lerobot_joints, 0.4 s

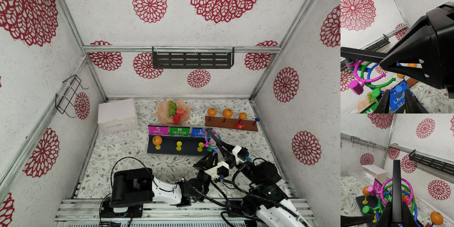R joints 28 21 17 11 -16 -13, 196 -141 300, 70 70 16, 65 -71 28, 14. L joints -86 105 48 74 -56 45, 172 -115 257, 87 -47 16, -34 -80 -50, 21. Camera -115 75 894, 63 -1 -78, 0 -100 0
{"right_j1.pos": 28.4, "right_j2.pos": 20.5, "right_j3.pos": 17.2, "right_j4.pos": 10.8, "right_j5.pos": -15.8, "right_j6.pos": -13.0, "right_grip.pos": 15, "left_j1.pos": -85.6, "left_j2.pos": 104.7, "left_j3.pos": 47.8, "left_j4.pos": 73.9, "left_j5.pos": -55.8, "left_j6.pos": 44.5, "left_grip.pos": 22}

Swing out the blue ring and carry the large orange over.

{"right_j1.pos": 28.4, "right_j2.pos": 20.5, "right_j3.pos": 17.2, "right_j4.pos": 10.8, "right_j5.pos": -15.8, "right_j6.pos": -13.0, "right_grip.pos": 0, "left_j1.pos": -84.5, "left_j2.pos": 105.2, "left_j3.pos": 49.1, "left_j4.pos": 72.8, "left_j5.pos": -54.5, "left_j6.pos": 44.6, "left_grip.pos": 23}
